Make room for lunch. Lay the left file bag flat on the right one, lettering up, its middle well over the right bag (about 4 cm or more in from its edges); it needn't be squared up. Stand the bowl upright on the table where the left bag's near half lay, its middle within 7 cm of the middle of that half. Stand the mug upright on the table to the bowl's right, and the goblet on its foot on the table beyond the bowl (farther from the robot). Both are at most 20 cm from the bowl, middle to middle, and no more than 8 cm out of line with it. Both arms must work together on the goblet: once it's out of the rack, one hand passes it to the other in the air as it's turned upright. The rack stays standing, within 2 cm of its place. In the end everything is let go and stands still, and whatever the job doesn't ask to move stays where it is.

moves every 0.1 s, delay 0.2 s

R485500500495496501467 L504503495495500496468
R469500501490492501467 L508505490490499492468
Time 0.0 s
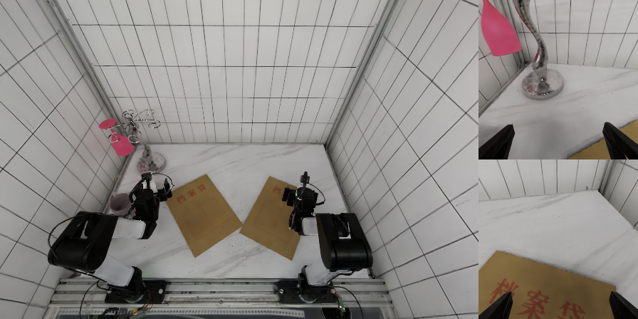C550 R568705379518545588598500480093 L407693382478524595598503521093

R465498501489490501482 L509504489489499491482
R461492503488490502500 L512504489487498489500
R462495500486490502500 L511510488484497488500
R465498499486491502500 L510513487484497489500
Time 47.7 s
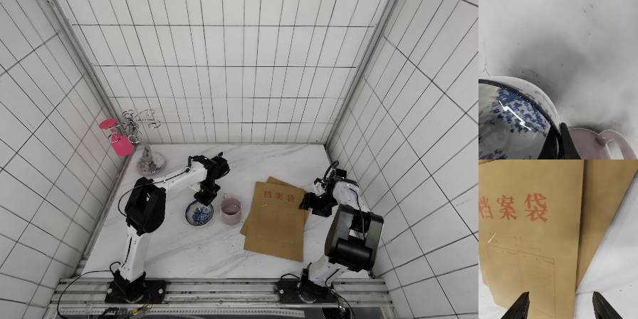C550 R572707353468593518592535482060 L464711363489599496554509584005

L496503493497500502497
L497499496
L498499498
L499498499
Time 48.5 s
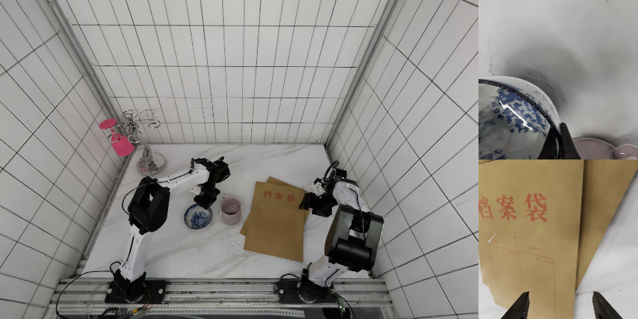C550 R572707353468593518592535482060 L463714361485599491554515583005

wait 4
L501499501500500500529
L501499501500500500529
L501499501501500499520
L502499503
L503499504
L503499504
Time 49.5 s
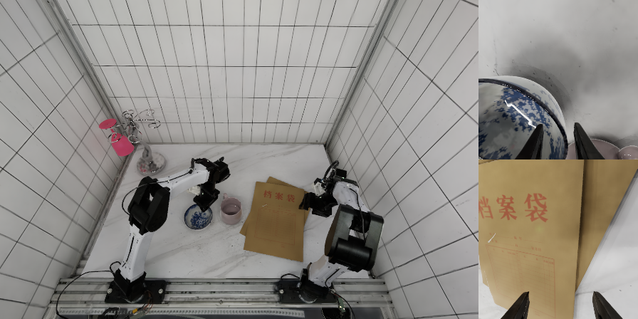C550 R572707353468593518592535482060 L462714360484598490554517583032

L501477504
L499454504502501499500
L484446508508505503540
L466447508512508506540
L450460507514510511540
L445472510515511513522
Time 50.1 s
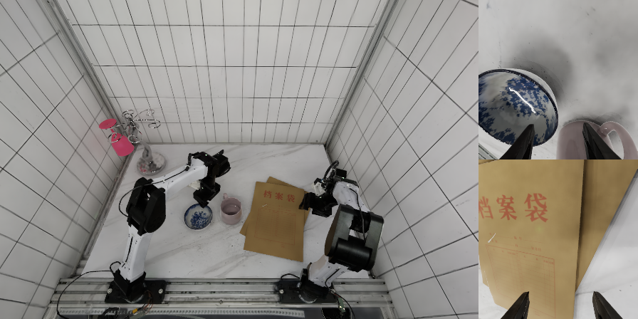C550 R572707353468593518592535481060 L463704362487599496556511582061

L451483515514510513512
L454487519516511512500
L456486523518512511500
L459486522517511510500
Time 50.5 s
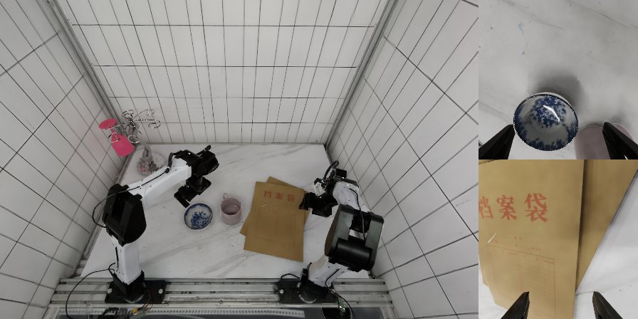C550 R572707353468593518592535481060 L449694362479597510562506578092

L458484525519511510500
L456486527520512511500
L459490524518511511500
L458489526519511511500
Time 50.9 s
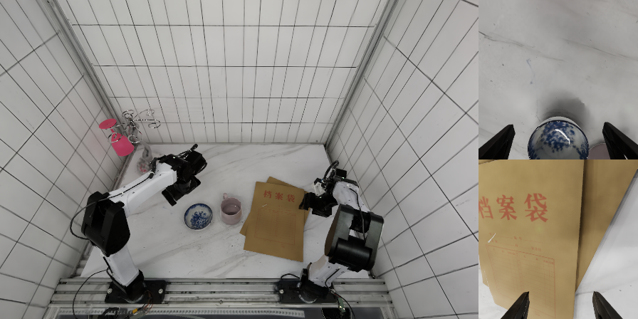C550 R572707353468593518592535481060 L437691365474593526569500572092

L458489528520512511500
L460490527519511510500
L459488529520511511500
L459487531521512511500
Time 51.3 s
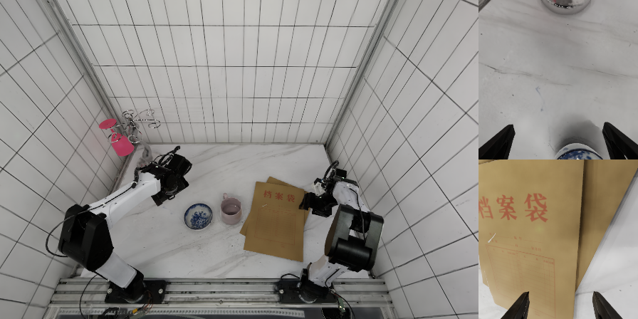C550 R572707353468593518592535481060 L424691368470587540576496565092

L462488528520511511500
L460485529521511511500
L460483531523512511500
L464483530522512510500
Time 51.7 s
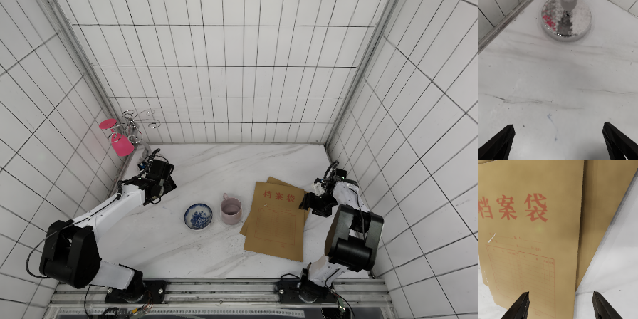C550 R572707353468593518592535481060 L412691371469578554582494557092

L464482530522513509500
L466479532523515509500
L467479530523514509500
L467477529524515510500
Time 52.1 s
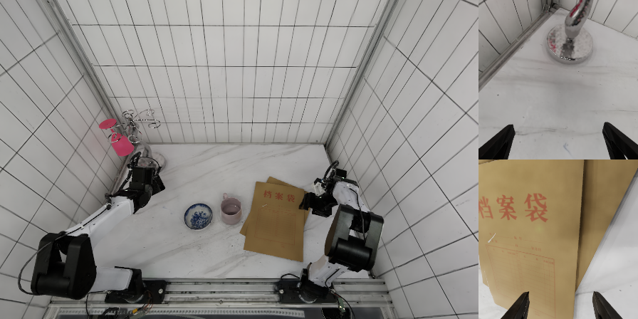C550 R572707353468593518592535481060 L398691375468568566587493549092

L467474530525516510500
L469474528524515510500
L467475529524515511500
L467478528524517512500
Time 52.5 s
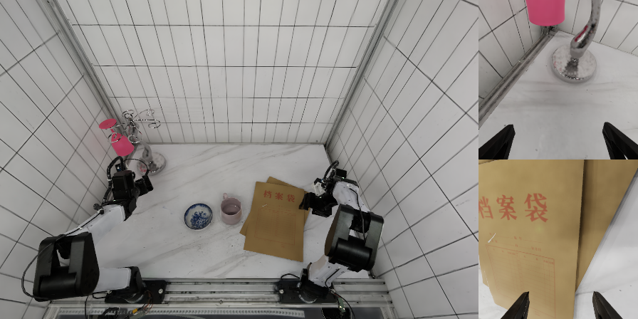C550 R572707353468593518592535481060 L386691379471555578591492540092

L469479525523515512500
L468477524524516513500
L469473524526517514500
L471473522524515513500
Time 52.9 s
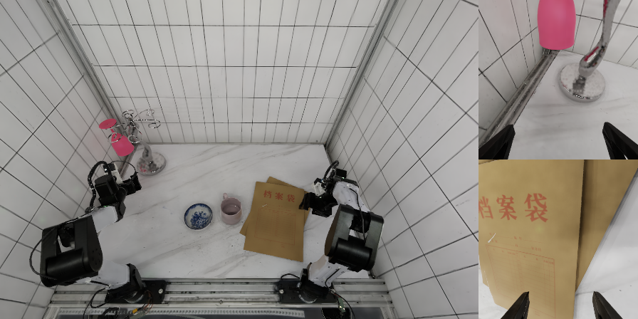C550 R572707353468593518592535481060 L373691385475542587595492531092

L475470530526513514500
L480463538529512514500
L483463538528510514500
L487466532526506512500
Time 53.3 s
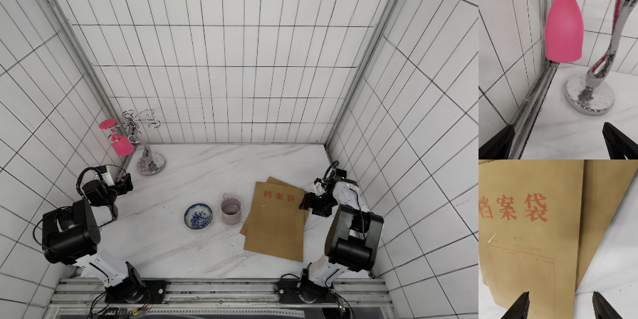C550 R572707353468593518592535481060 L364693390483528594598492520092

L491467526523504510500
L494469524521502509500
L495474519518501507500
L497478516515501506500
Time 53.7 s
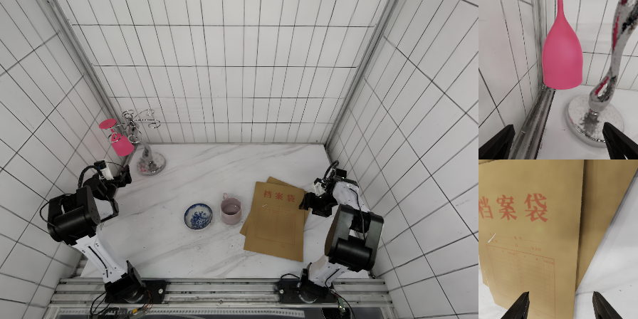C550 R572707353468593518592535481060 L359690400487511598599496514092

L498481513513501505500
L498483512512500505500
L498485511512500505500
L498487511511500504500
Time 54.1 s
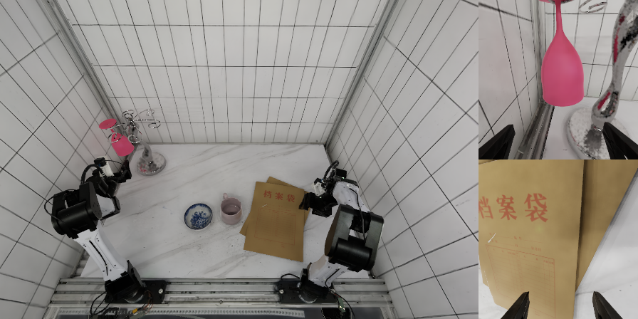C550 R572707353468593518592535481060 L359687405488502599599497512092

L497488510510500504500
L496487506509499504500
L497488503508499504500
L498489501507499503500
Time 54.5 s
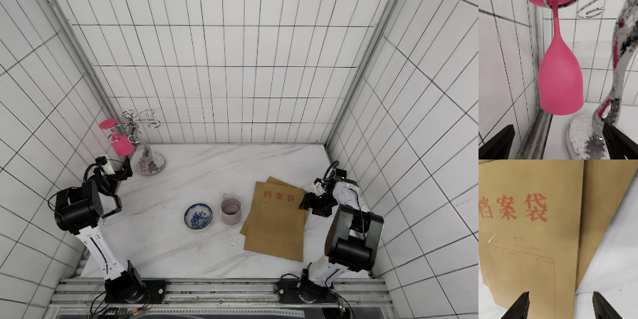C550 R572707353468593518592535481060 L359687408489498599599497511092

L498490501507499503500
L498491501506499503500
L498492501506499503500
L498493501505499503500
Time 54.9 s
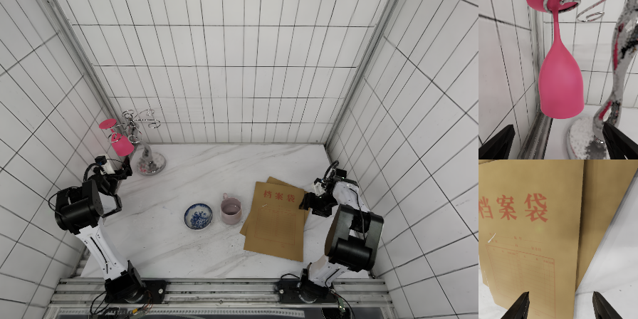C550 R572707353468593518592535481060 L359686409489496599599498511092

L498492501505499503500
L499492500504499502500
L500494500
L500498500
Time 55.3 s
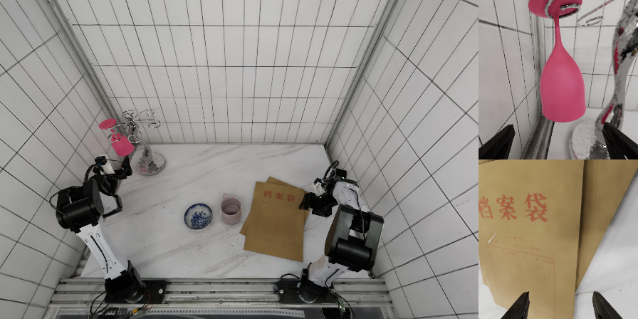C550 R572707353468593518592535481060 L358685409488492599599499512092

hold
hold
L500502500
L500502500
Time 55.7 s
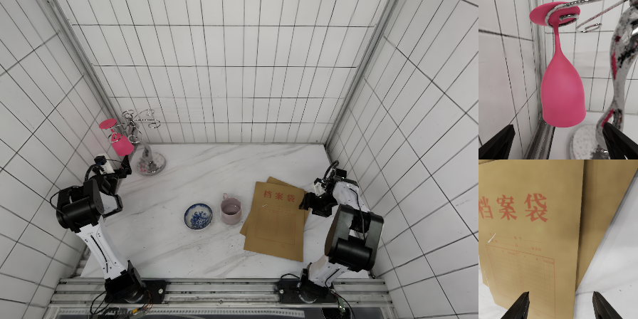C550 R572707353468593518592535481060 L358683409488490599599500512092

L500502500
L500502500
L500502500
L500502500
L500502500
L500502500
L500502500
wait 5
L501505509502502498500
L501509518504503496500
L502511527506504494500
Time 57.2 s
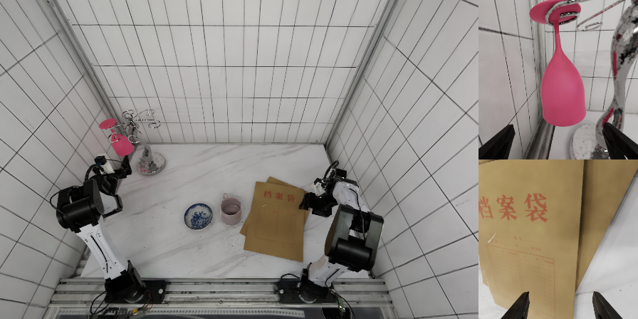C550 R572707353468593518592535481060 L358684409488490599599500512092

L503508529507504494500
L502498529507503496500
L499492528507501498500
L497490529506500498500
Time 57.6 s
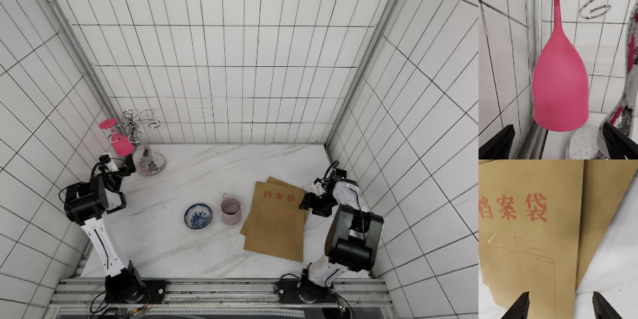C550 R572707353468593518592535481060 L358690418491489599599493509092

L496495530504500498500
L496502526
L497506522
L497506513
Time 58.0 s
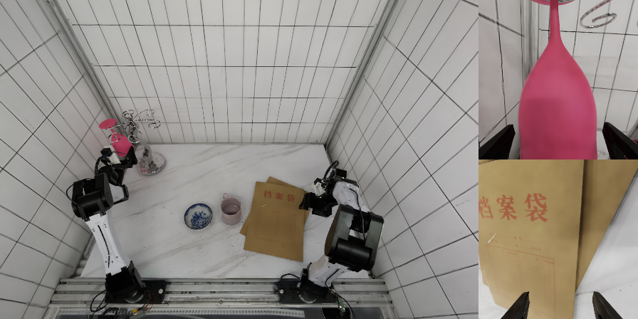C550 R572707353468593518592535481060 L358686428492482598599492507092

L498504506
L499503502
L499502501
hold
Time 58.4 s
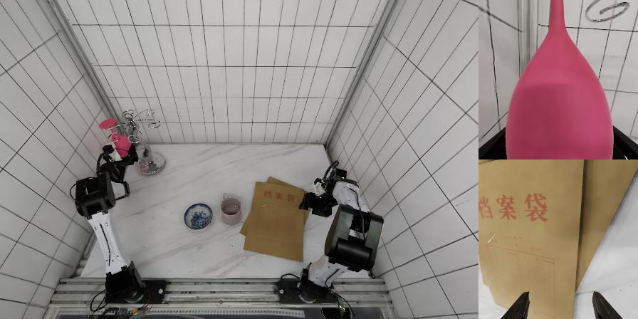C550 R572707353468593518592535481060 L357688432492482598599491507092

hold
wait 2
L500500500500500500460
L500501500500500500460
L500500500500500500460
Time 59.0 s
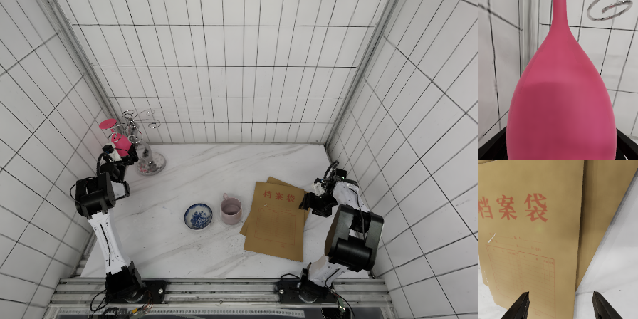C550 R572707353468593518592535481060 L357688432491483598599491507087

L500500500500500500460
L500500500500500500460
L500496501501500501490
L499491502502500501490
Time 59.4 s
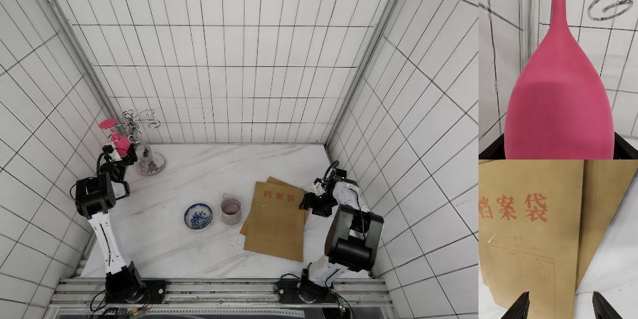C550 R572707353468593518592535481060 L357688432491483598599491507082

L499487503504500502490
L499483503505500502490
L499482499506499503490
L499483495507498504490
L500485492507497505490
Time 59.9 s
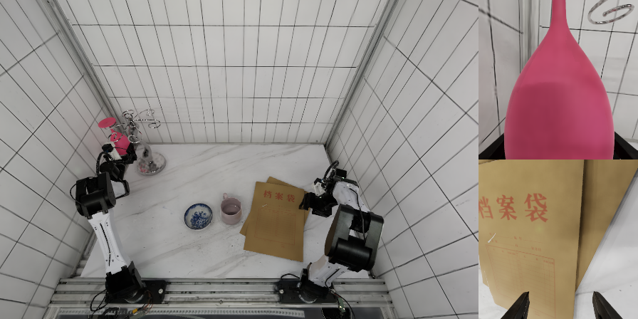C550 R572707353468593518592535481060 L357686433491482598599491507082

L501486489508497505490
L502490488507497505490
L503493487506497505490
L503494490505498505490
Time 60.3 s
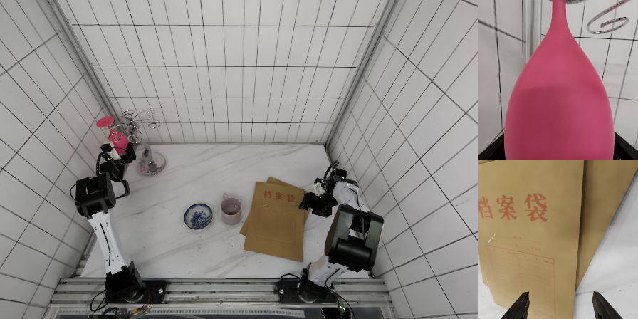C550 R572707353468593518592535481060 L356684432490477597599492509082

L502494492504499504490
L502494494503499503490
L502495494502499503490
L502496495502499503490
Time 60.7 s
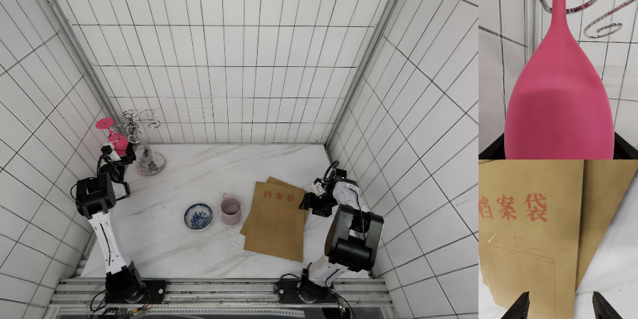C550 R572707353468593518592535481060 L356683430489474596599494510082

L502495495502499503490
L501494496502499502490
L501494497
L501495499
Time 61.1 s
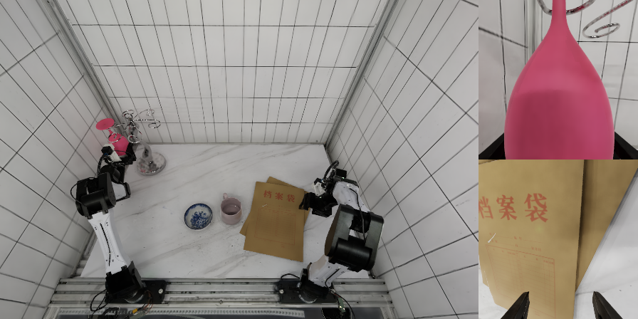C550 R572707353468593518592535481060 L357684430488474596599495511082

L501494500
L500495500
L500495500
L500495500
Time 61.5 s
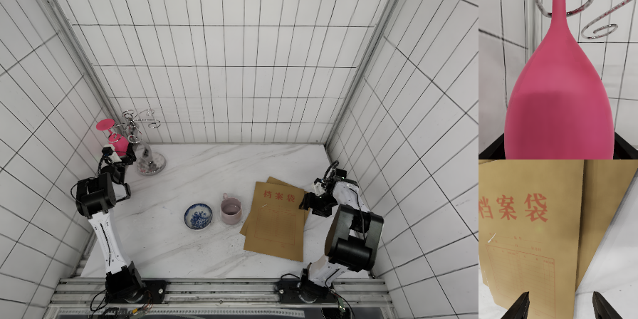C550 R572707353468593518592535481060 L357684429488473596599496511082

L500495500
L500495500
L500495500
L500496500
L500496500
L500496500
L500496500
L500496500
L500497500
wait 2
L499502500
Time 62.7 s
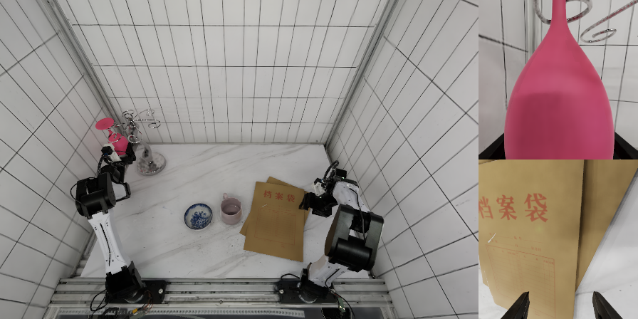C550 R572707353468593518592535481060 L357682429488472595599496511082

L500502500
L499505499499499502490
L499509497498498504490
L502507496498500505490
L506505496499502505490
L508499500500504505490
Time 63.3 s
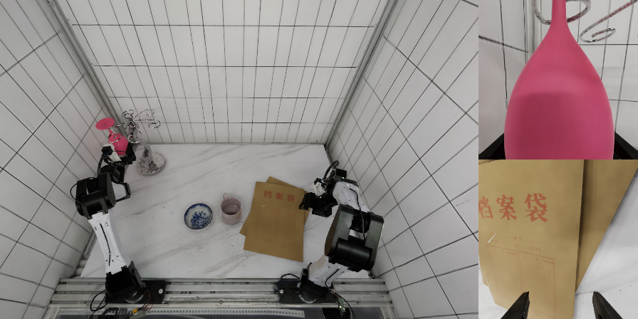C550 R572707353468593518592535481060 L357683429488473595599497512082

L510494503501507506490
L513492505501509506490
L514491506501510506490
L514490509501511506490
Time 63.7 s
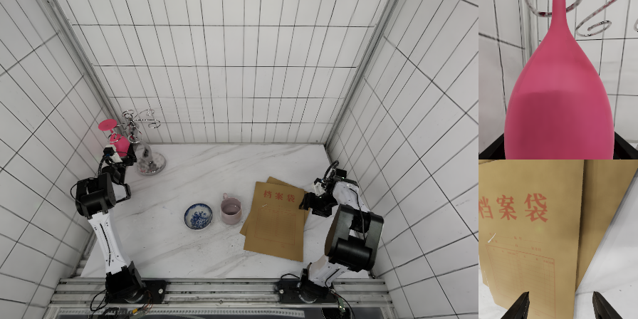C550 R572707353468593518592535481060 L358684429491474596600500510082

L514491511499511506490
L513493512498511506490
L512497513497511505490
L510497514496510504490
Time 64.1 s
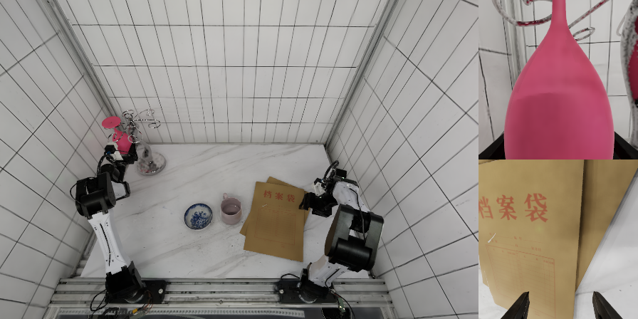C550 R572707353468593518592535481060 L362681431500473596600504501082

L507498516495509504490
L505503516493507502490
L503506516491507500490
L498510514491503497490
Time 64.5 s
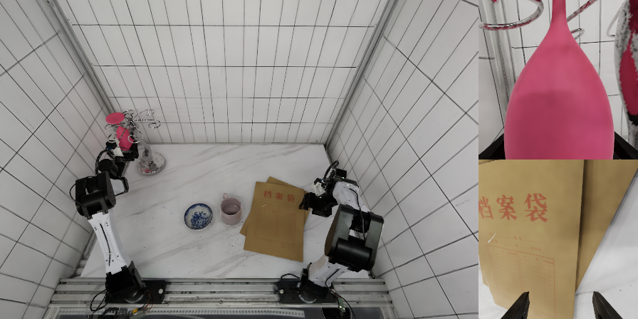C550 R572707353468593518592535481060 L364679435509476597599507493082

L494510513491501495490
L489511510492497495490
L486510508493494495490
L481510505495490496490
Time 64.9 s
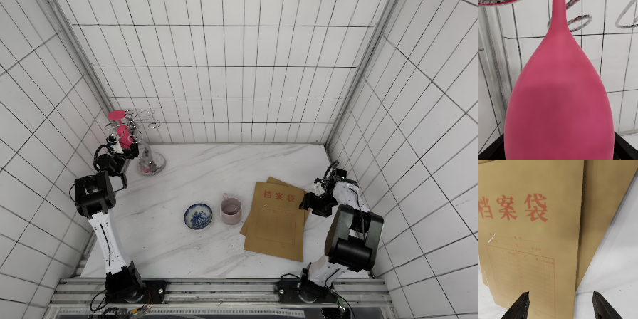C550 R572707353468593518592535481060 L364681438511483598599504490082

L477508503497487496490
L474504499499484498490
L473502497501483500490
L473502492502482500490
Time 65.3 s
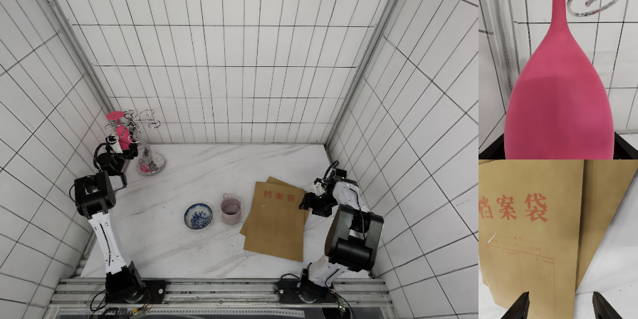C550 R572707353468593518592535481060 L359684439502489599600500498082

L473503488503481500490
L475501484505481501490
L476496482507482501490
L482480479512485501490
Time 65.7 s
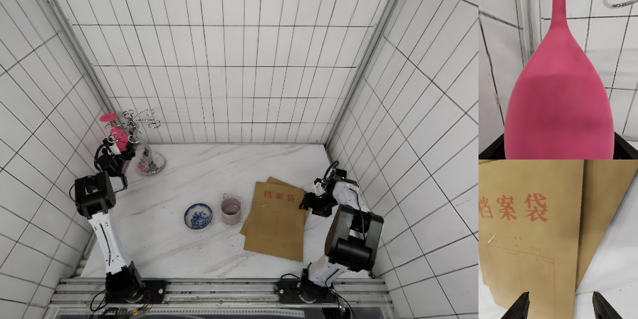C550 R572707353468593518592535481060 L352687437485489598599498515082

L487465477516488501490
L494467474515491501490
L498472472513493500490
L504479465508495499490
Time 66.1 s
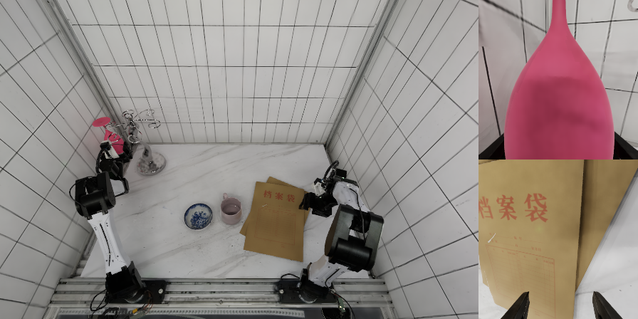C550 R572707353468593518592535481060 L348686432471484594596497529082

L509485461504496497490
L512487457502497497490
L513485457502498497490
L512487461501498497490
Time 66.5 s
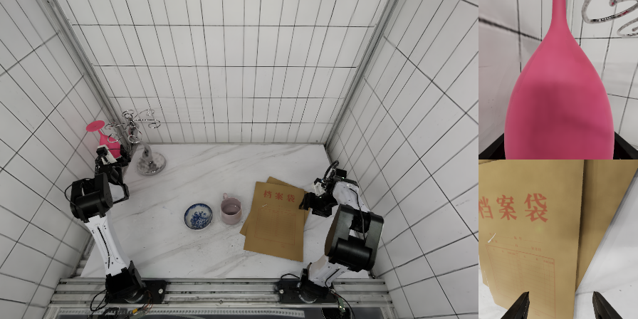C550 R572707353468593518592535481060 L350682421465482592594494534082

L513492462500500496490
L514496462499500495490
L515498460498501495490
L510498472499501496490
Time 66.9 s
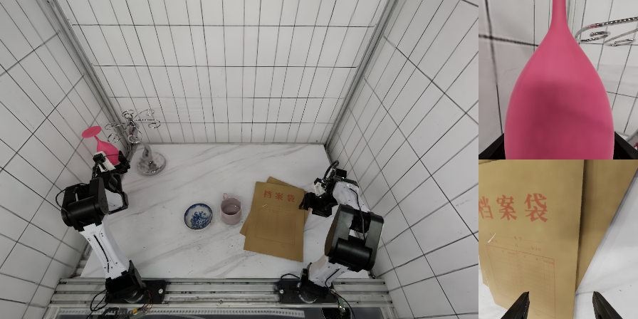C550 R572707353468593518592535481060 L355679408464486592593491535082

L511501473498503494490
L515507472496505491490
L520515464493506487490
L514512475495506490490
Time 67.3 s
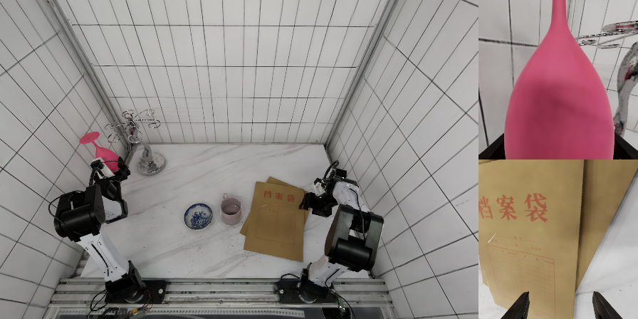C550 R572707353468593518592535481060 L359678397464490593593487535082

L515508476496507486490
L518507475496509483490
L518509476496508483490
R488491505507499501481 L520500485499509482490
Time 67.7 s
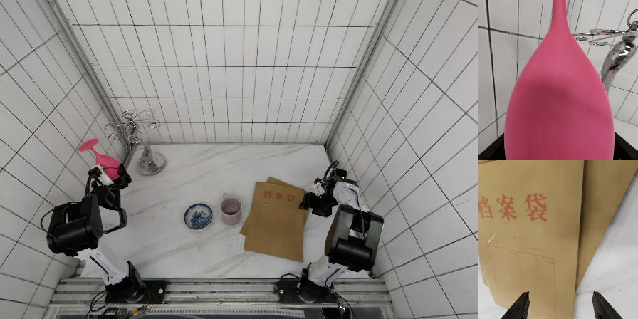C550 R572707353468593518592535481060 L365679387467497594593479532082

R476483510513497501481 L522499494499510480490
R474481511515497502490 L520504497498509481490
R468475516519496503500 L525506498497510480490
R468475518521497504500 L530511499495512478490
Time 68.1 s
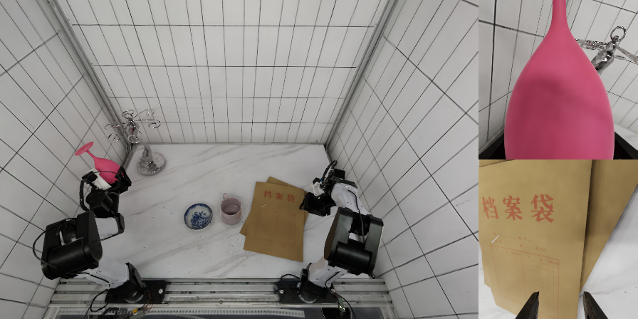C550 R568705354468592522592536485041 L370674381473499596590465525082

R472479516518498503500 L528515500494511480490
R469475518520497504500 L530515499493511479490
R468473521521497504500 L532517499492511478490
R472477518519497504500 L529517498492510481490
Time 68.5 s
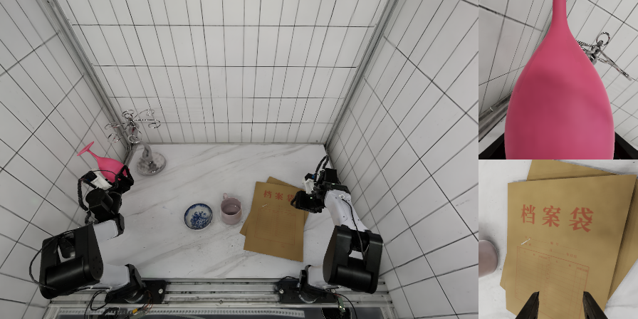C550 R559699357465587535592539495041 L377672380482503598585449517082

R470473520521497504500 L530516497492510480490
R469471522522498504500 L531518496491510479490
R472474519520498503500 L528518497492509481490
R471470521522498503500 L530518496491509480490
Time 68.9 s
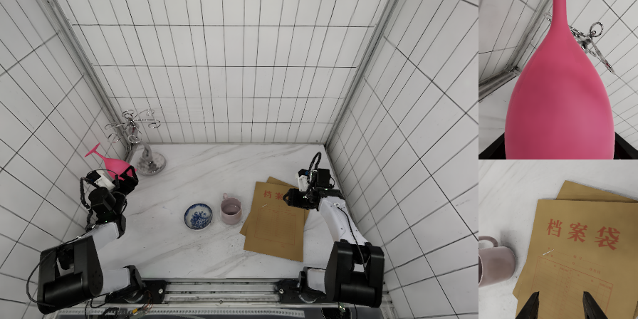C550 R550693360461579547591542505041 L386672379491509599576436513082

R472469523524498503500 L531518495491509479490
R476472521521499502500 L529516496491508481490
R473468522523499503500 L531515497492508480490
R473465524525499503500 L532515498492508479490
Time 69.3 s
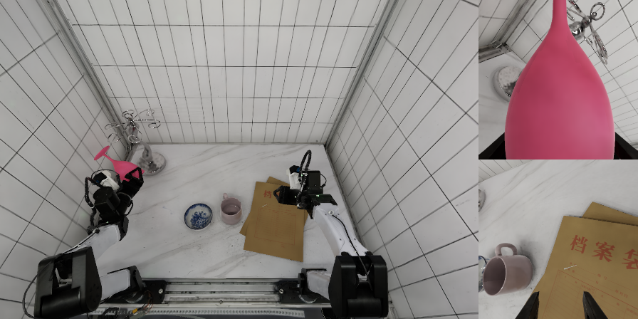C550 R539688364456569557589543517041 L394674378501515599564424511082

R476468521523499503500 L528513499493507481490
R474465522525499503500 L530509500494507480490
R472463524527500504500 L531506502495507478490
R474466521524500503500 L528504502496507481490
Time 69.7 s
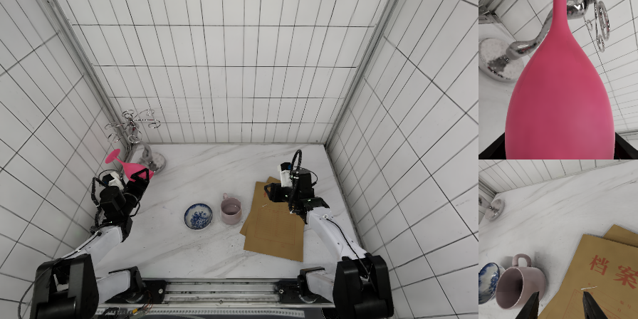C550 R530683368452559565587541527041 L403676377511519598551415511082

R472466522525500504500 L529500503496507480490
R470467525526500504500 L532497505496507479490
R474473521523500504500 L529496505497507482490
R472473521524500505500 L530491507497507481490
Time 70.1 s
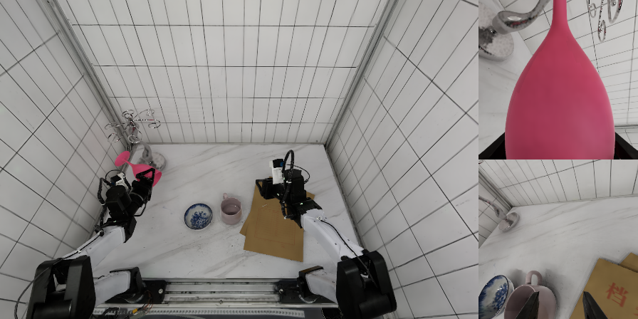C550 R521676372448545573585537539041 L412676377520519596535407511082

R470469522527500505500 L531486510497507479490
R473471519524500505500 L528486511498506482490
R470472519526499505500 L531485513497507481490
R469470520528499506500 L534485514497507480490
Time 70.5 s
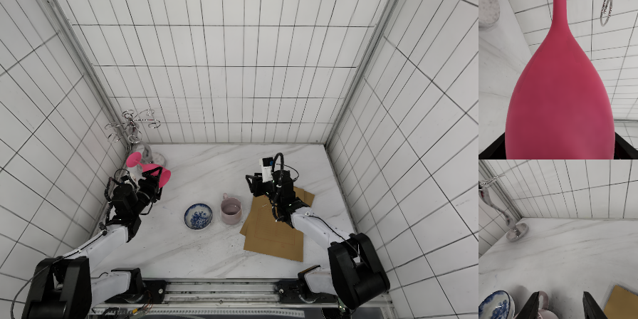C550 R510674377444532576582532547041 L422674377530518594518402512082

R472473517526500505500 L531485514498507482490
R471472515526499505500 L533484516498507482490
R472465516528500506500 L533483519498507482490
R471465518528499507500 L537482521498508483490
